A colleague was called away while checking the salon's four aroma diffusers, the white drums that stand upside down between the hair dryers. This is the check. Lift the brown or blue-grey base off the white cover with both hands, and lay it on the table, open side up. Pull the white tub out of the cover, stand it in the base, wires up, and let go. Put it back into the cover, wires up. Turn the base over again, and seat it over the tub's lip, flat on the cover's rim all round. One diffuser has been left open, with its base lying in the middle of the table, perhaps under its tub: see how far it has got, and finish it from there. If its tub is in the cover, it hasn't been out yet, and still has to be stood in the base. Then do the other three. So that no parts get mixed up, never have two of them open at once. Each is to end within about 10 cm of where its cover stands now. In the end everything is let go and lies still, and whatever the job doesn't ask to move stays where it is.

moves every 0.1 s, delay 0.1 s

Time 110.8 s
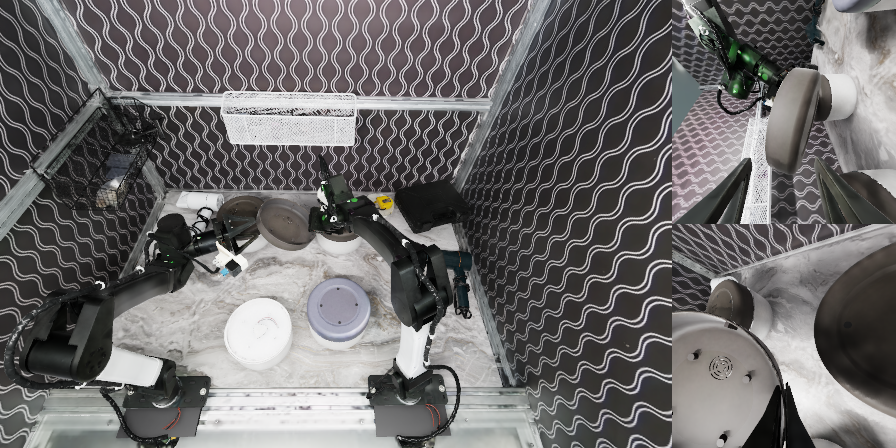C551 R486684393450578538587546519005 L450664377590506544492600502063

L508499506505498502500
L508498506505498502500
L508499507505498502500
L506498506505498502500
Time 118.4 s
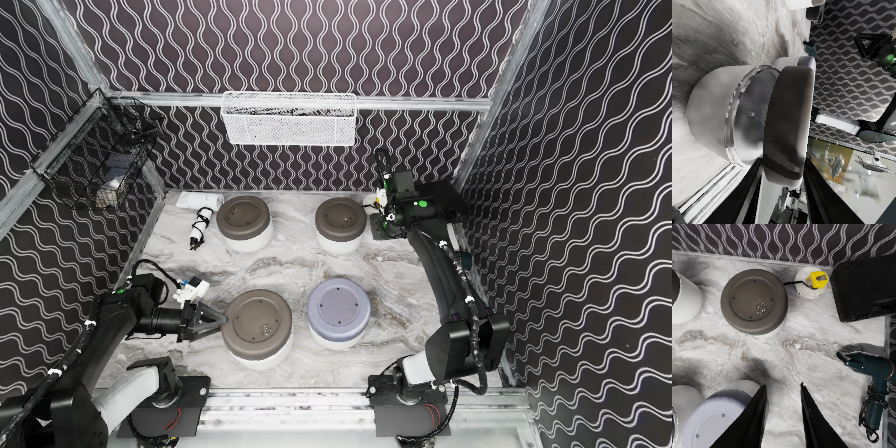C551 R535665378491586550599501517035 L436687320591540511540408506039

L501507502507501500490
L501507504505500499490
L501506505502500499490
L500504505
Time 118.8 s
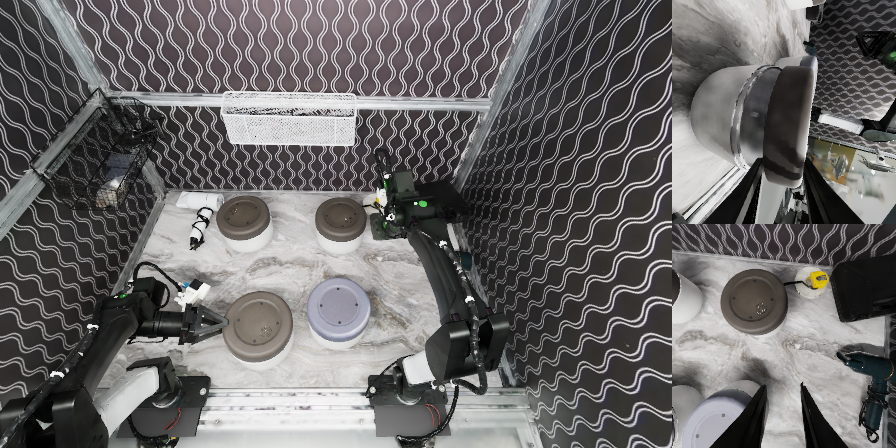C551 R535665378491586550599501517035 L436689320591540512539408504039

L500502504499500499490
L500501503
L500501503
L501500502
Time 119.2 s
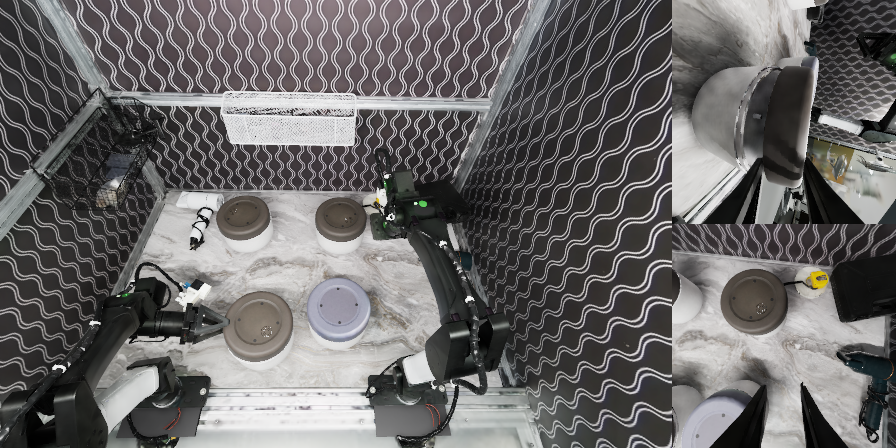C551 R535665378491586550599501517035 L436691320591539511539408506039

L501499502
hold
hold
hold
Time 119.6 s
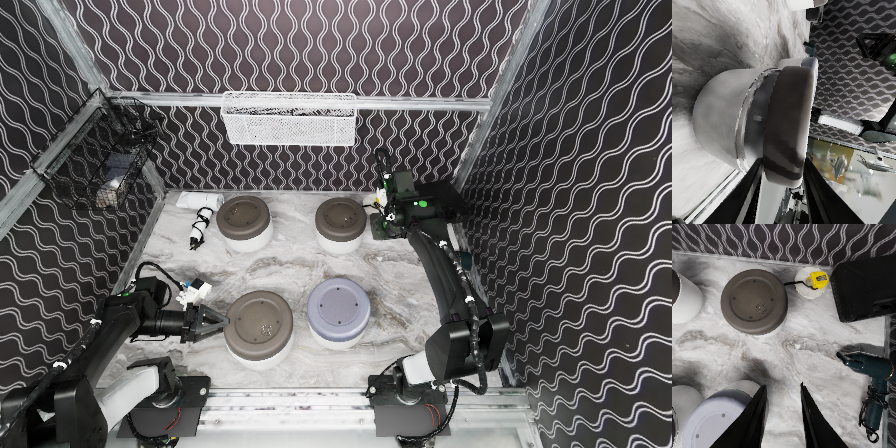C551 R535665378491586550599501517035 L436691321591539512539408505039

hold
hold
hold
hold
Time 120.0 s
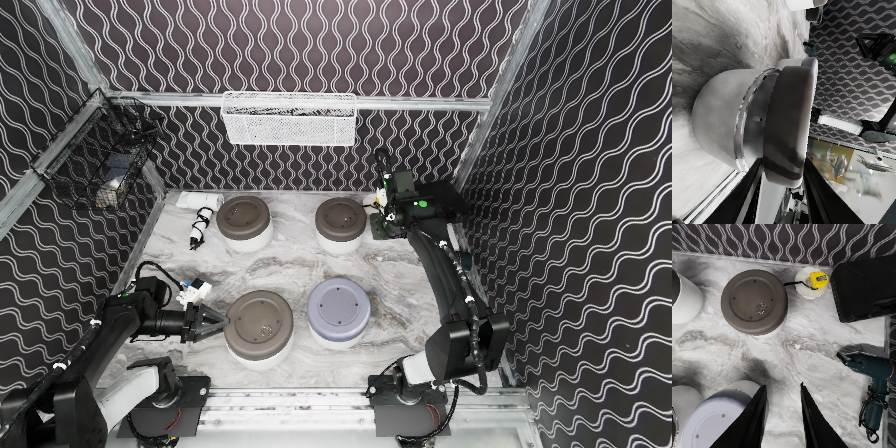C551 R535665378491586551599501517035 L436690321591539512538408505039

L499502500500500501490
L499503500500500502490
L498505499500500503490
L497507499499501505490
L497507499499501505490
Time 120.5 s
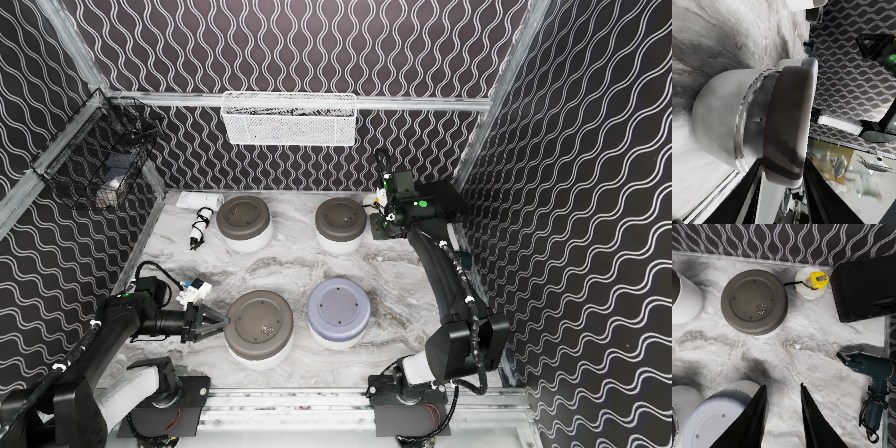C551 R535665378491586551599501517035 L436690321591539512538408505039

L497507499499501505490
L496506499499500505490
L496506499499500505490
L494506498499499505490
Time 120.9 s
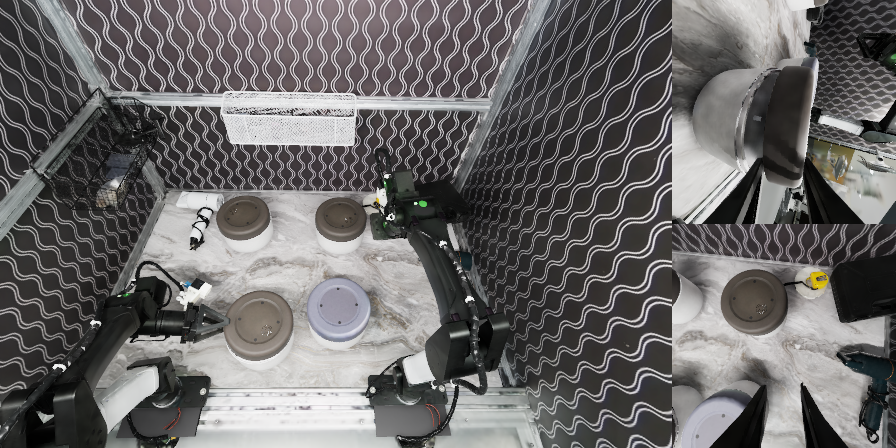C551 R535665378491586551599501517035 L436691321591540512539408505039

L493504497498498504490
L494502498499497503490
L494501498499498502490
L496502498
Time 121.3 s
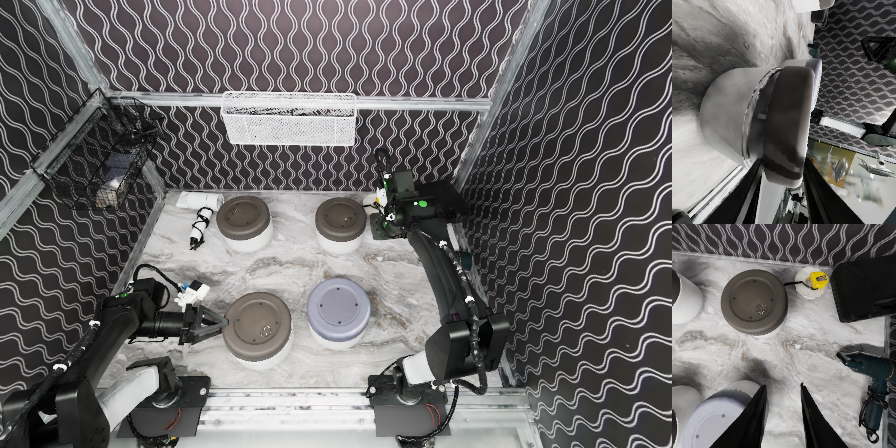C551 R535665378491586551599501517035 L435691320590541513541409507039

L496502499
L498501499
L498502499
L498501499
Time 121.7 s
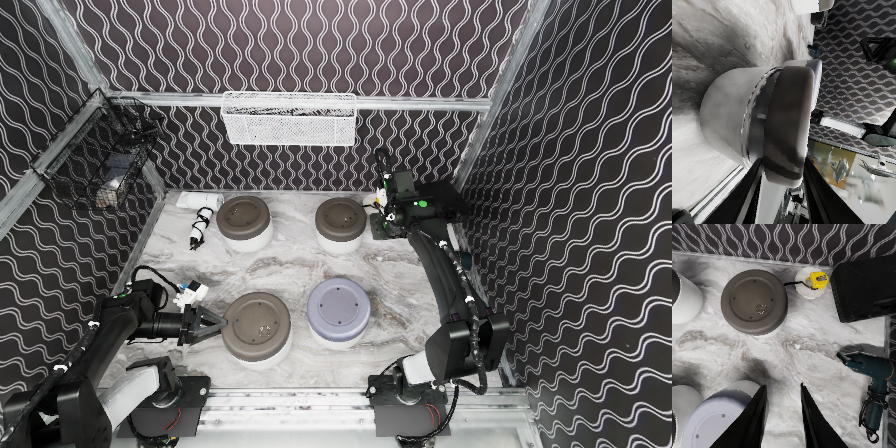C551 R535665378491586551599501517035 L435691320590541513541409507039

L498502499
L498502499
L498501500
L498501500
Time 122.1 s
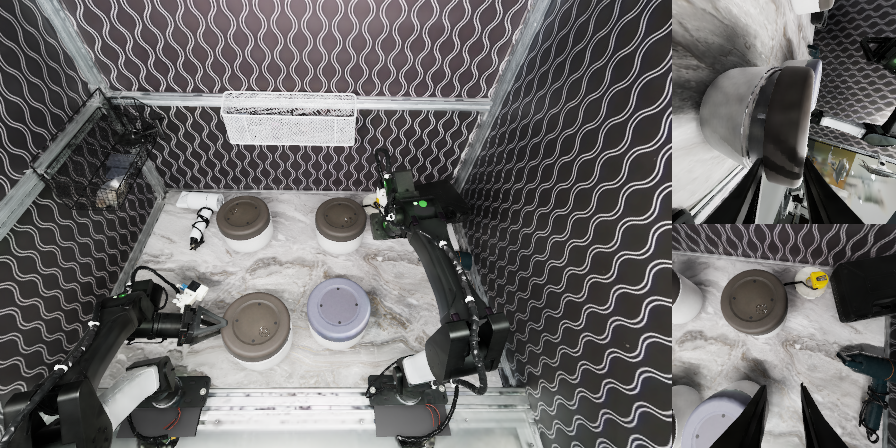C551 R535665378491586551599501517035 L434691320590541513541409507039

L498501500
hold
hold
hold
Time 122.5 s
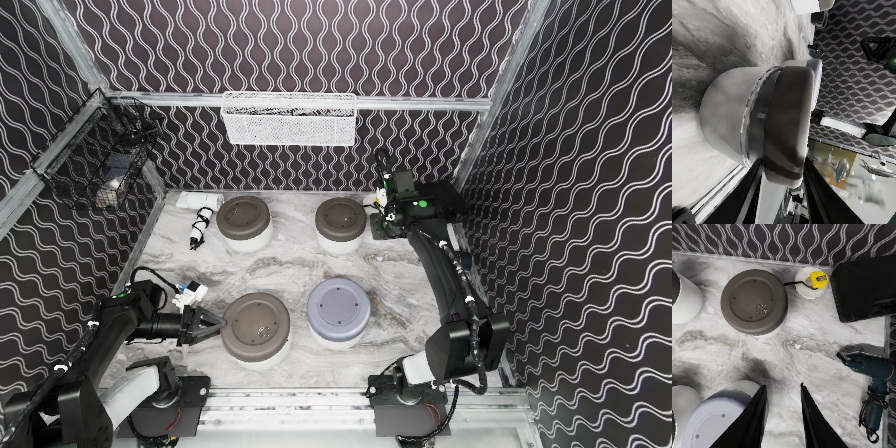C551 R535665378491586551599501517035 L434691320590542513541409507039

L499502501
L499502501
hold
L499501501
L498501500
L497500500500500500490
L498501500500500499514
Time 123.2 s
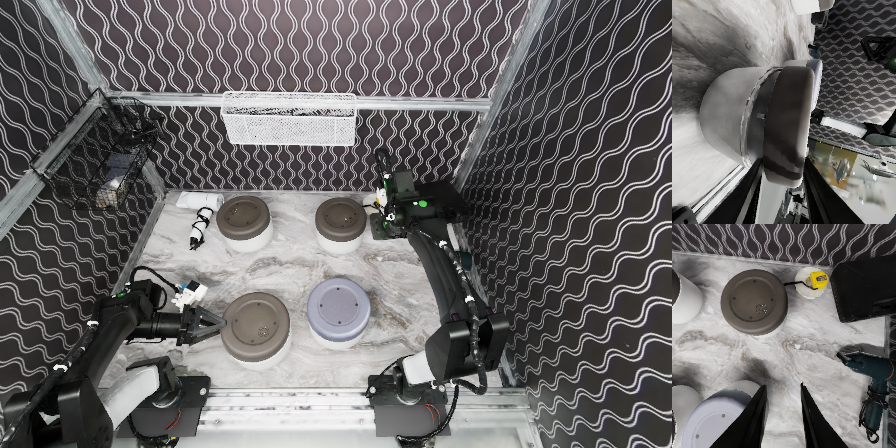C551 R535665378491586551599501517035 L434691320590542514541409507039

hold
L500500499
L502499499501500497491
L502499499501500496494
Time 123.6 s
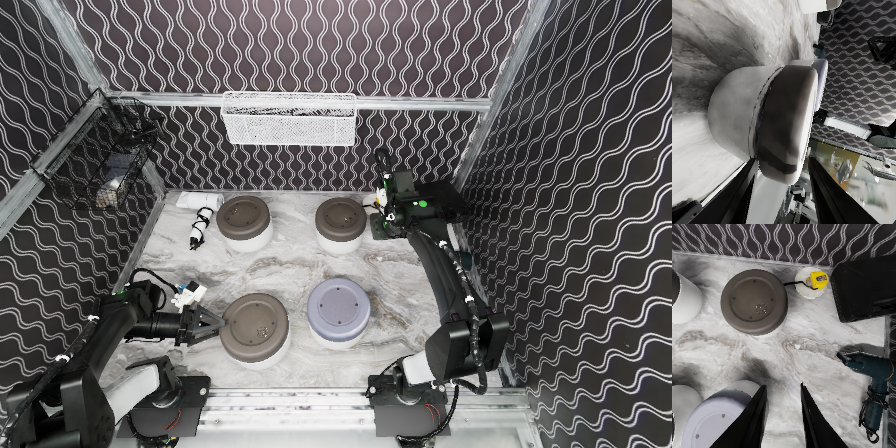C551 R535665378491586550599501517035 L433693320589545513544410508049

L502501499500499496500
L502502499499499496506
L503502498499499496505
L501503497499500497500
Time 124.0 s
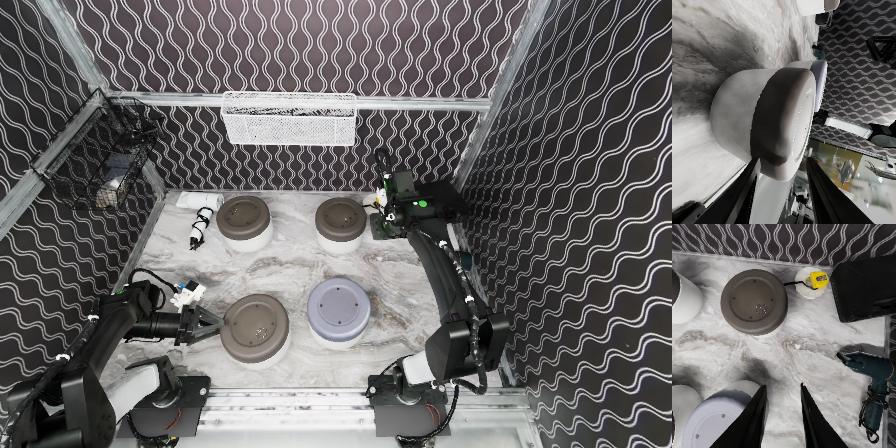C551 R535665378491586550599501517035 L432693320589544513544410506048

L499503497
L494504497499500498500
L493504495
L495502494499502499500
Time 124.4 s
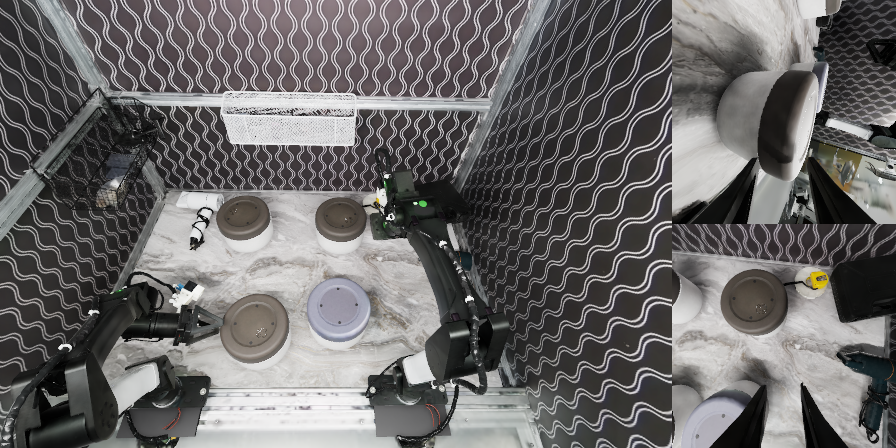C551 R535665378491586550599501517035 L430694321588544514544410507049

L496499494501503498500
L496498495502503498500
L494498496501502497500
L497498495500502497500
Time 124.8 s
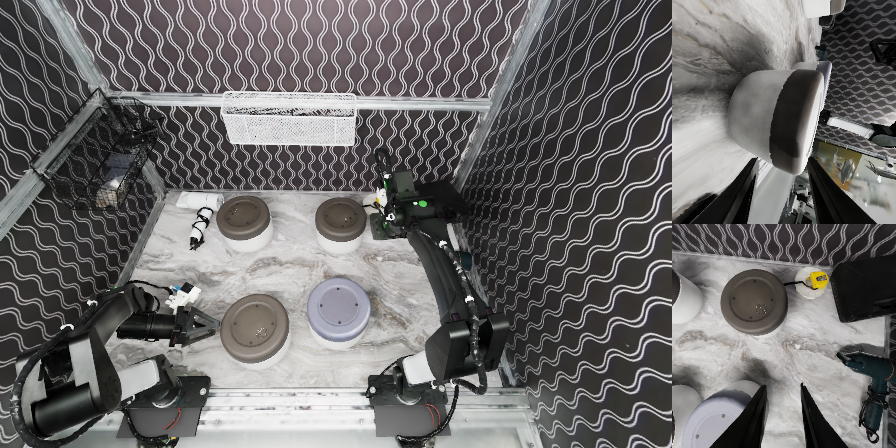C551 R535665378491586550599501517035 L428696320589545513544410507049

L497497495500502497500
L498496495500502496500
L499496497499501496500
L502496496499501497500
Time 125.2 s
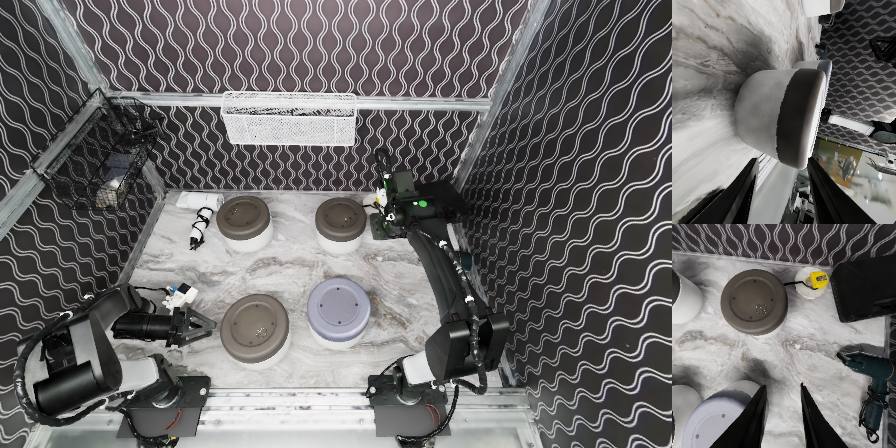C551 R535665378491586550599501517035 L425697320589544512544410505049

L503495496499501497500
L504495497499500497500
L504494497498500497500
L504495498497499497500
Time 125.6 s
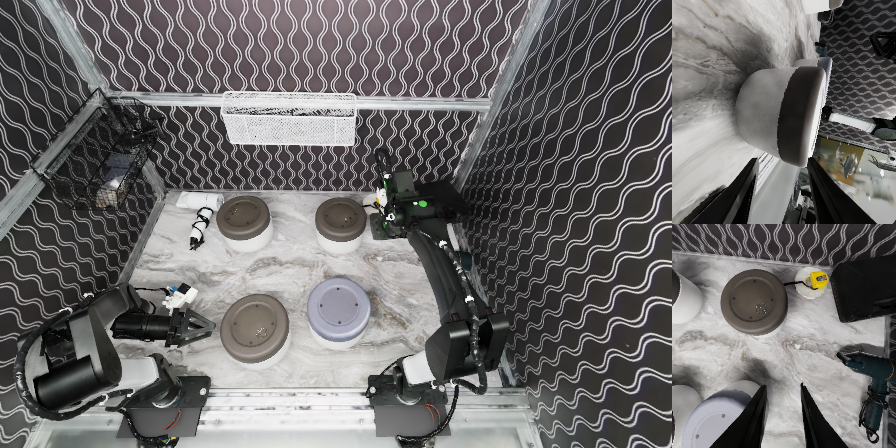C551 R535665378491586550599501517035 L425697320589544511544410503049

L503495498498499497500
L502496499499499497500
L502497500
L502498501
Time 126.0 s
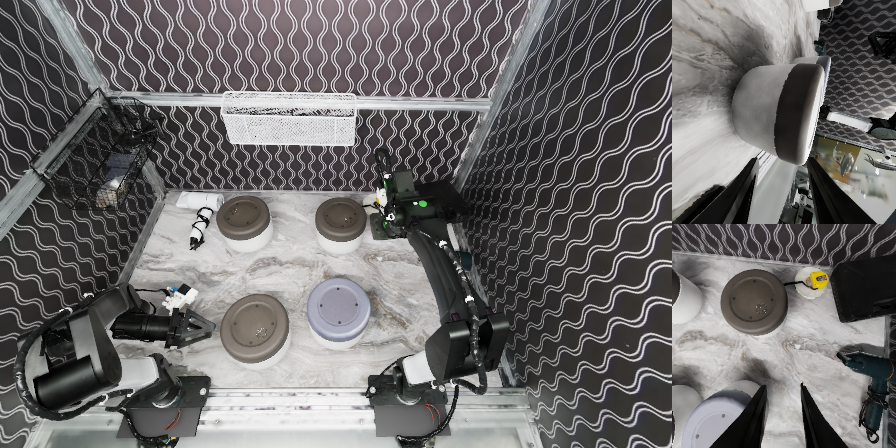C551 R535665378491586550599501517035 L426696319590543510542410505049

L501499501
hold
hold
hold
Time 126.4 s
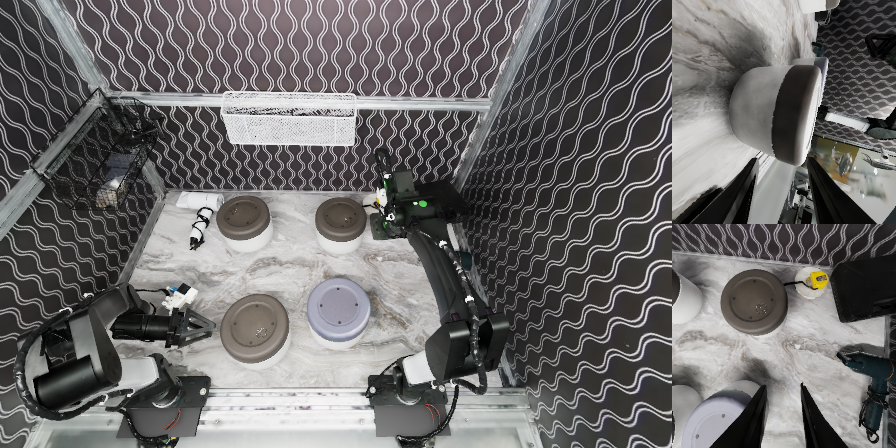C551 R535665378491586550599501517035 L426695319590542511541409505049

hold
hold
hold
R499502495497498500520 L500496501501502502500
R499505490494496501520 L499492503502504503500
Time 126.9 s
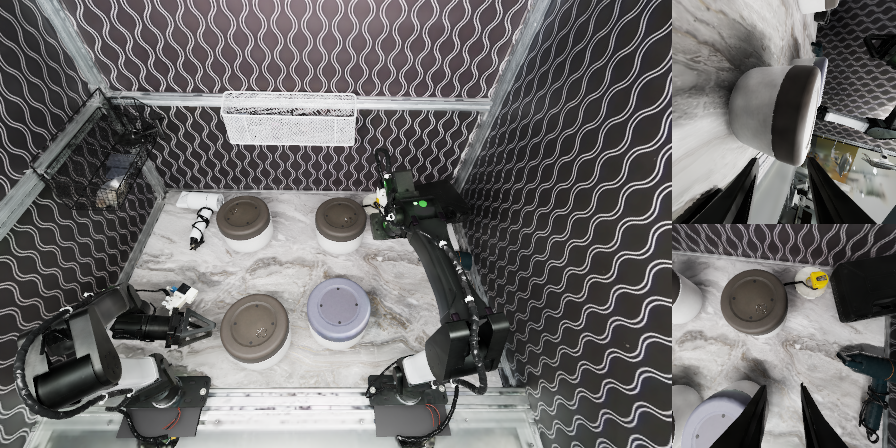C551 R535665378491586550599501517044 L426695319590541511541409505049

R499512476485491504510 L498481508506509507500
R498519464478487507500 L497472512510513511500
R496527450470483513500 L500466515514520515460
R492532439466481518500 L503464515515523517460
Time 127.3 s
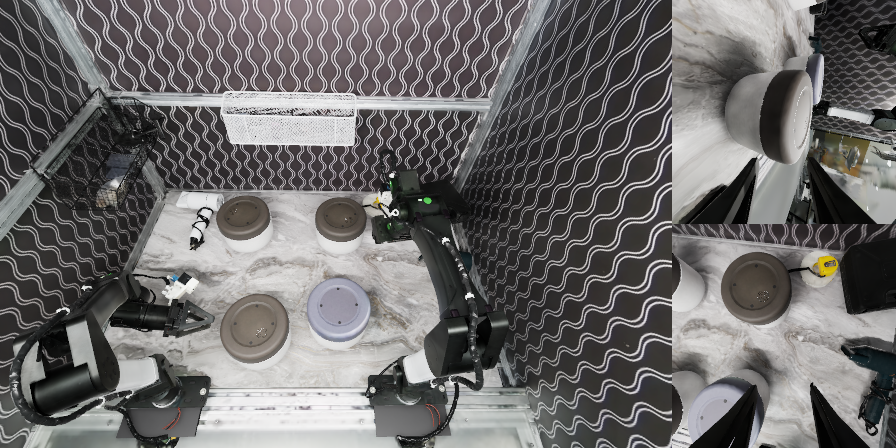C551 R536667373485591540597506521054 L426689323589546506546412492040

R489535429464483527500 L510467516518528519470
R486536422464485534500 L514470519521529520490
R483537417467492542500 L524479522525531519500
R480531419472499547500 L530486527528531518500
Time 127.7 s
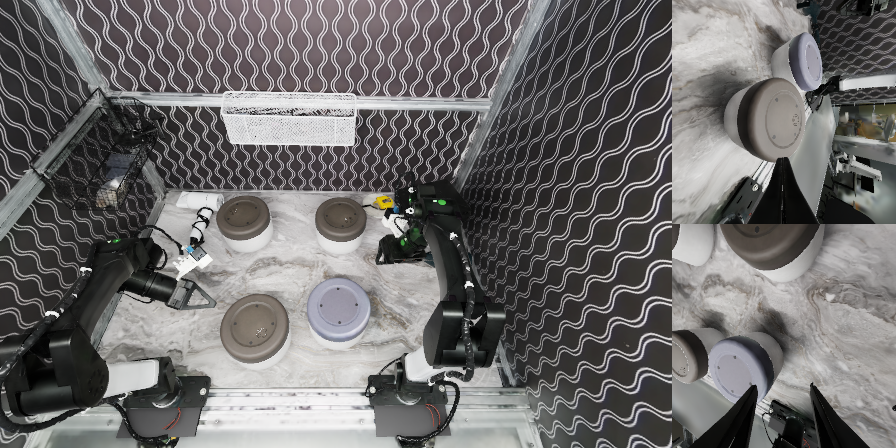C551 R538681354457590503588541523054 L432675329578562489549429450000

R478524427482511549500 L541498533533529514500
R477514435492521549500 L549504540537527511500
R476508450501532542500 L559512545540523506500
R476507463506538536500 L566515551541520501500
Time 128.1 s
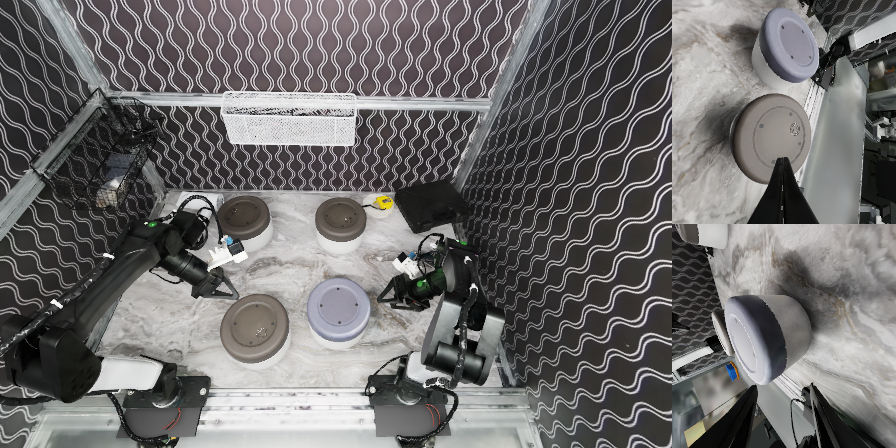C551 R537693334426568500568574498054 L446675332567572481533448421000

R478505481508533526500 L571520553540515496500
R481505493508526519500 L574523554539512493500
R485500502507515513500 L570527551535508491500
R488499503504509510500 L565529546530505490500
